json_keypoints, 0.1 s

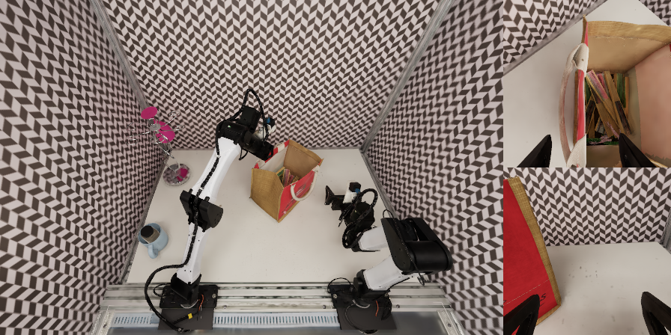R 375 -291 136, 99 7 -8, 6 -100 -5, 95. L 463 22 275, 40 -48 -78, -69 -72 10, 60. Camera -114 70 872, 64 1 -77, 0 -100 -1
{"right": {"points": [256.1, -298.6, 145.7, 371.8, -233.4, 138.5, 379.0, -347.6, 132.5]}, "left": {"points": [414.7, 80.1, 368.4, 435.0, -7.1, 278.9, 490.1, 50.9, 271.0]}}

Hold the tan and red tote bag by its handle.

{"left": {"points": [426.1, 68.3, 331.9, 443.2, -15.2, 238.4, 497.5, 42.8, 230.7]}}
